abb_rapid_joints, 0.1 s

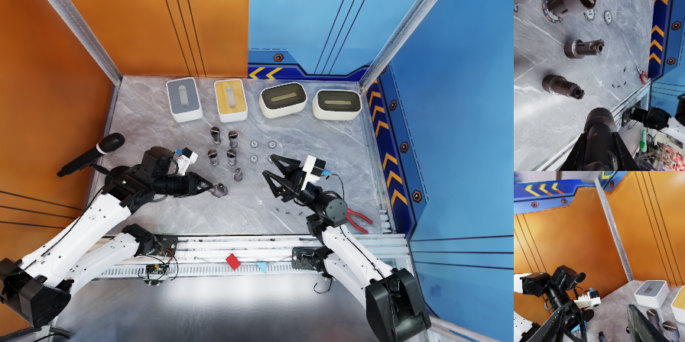R joints 27 63 16 72 -35 35, 227 -84 307, 41 85 34, 90 -31 -31, 59. L joints -25 58 39 -34 36 -43, 192 107 156, 20 -74 -64, 0 -66 76, 24. Camera 15 -35 849, 34 -2 -94, 9 -99 5
T_ROB_R: MoveAbsJ [27.1,63.4,15.9,71.9,-34.7,34.8], vmax, fine, tool0;
T_ROB_R: g_MoveTo 59.1;
T_ROB_L: MoveAbsJ [-24.6,58.2,39.3,-33.7,36.1,-42.9], vmax, fine, tool0;
T_ROB_L: g_MoveTo 24.3;

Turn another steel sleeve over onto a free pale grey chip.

T_ROB_R: MoveAbsJ [29.5,66.0,17.6,72.6,-32.5,33.0], vmax, fine, tool0;
T_ROB_R: g_MoveTo 59.9;
T_ROB_L: MoveAbsJ [-22.4,65.2,44.3,-12.0,56.4,-63.9], vmax, fine, tool0;
T_ROB_L: g_MoveTo 11.5;
